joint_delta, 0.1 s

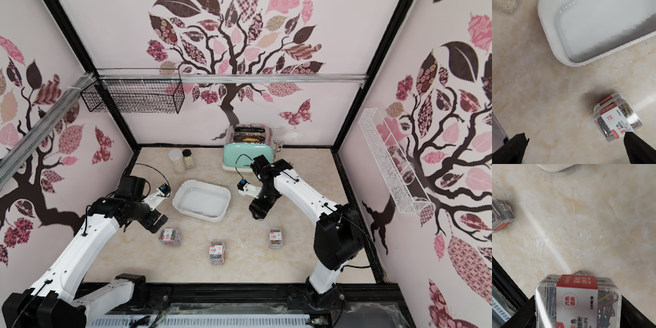R joints 29 98 84 -72 -10 -28, 270 -118 153, -3 18 -98, 84 -53 -12, 69. L joints -5 63 54 -56 1 34, 250 277 167, 41 -5 -91, -59 -77 -23, 92. Camera -117 -63 890, 64 0 -77, 0 -100 0

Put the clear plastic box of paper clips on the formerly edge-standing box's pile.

R403398365494418132482 L500500500500500500501
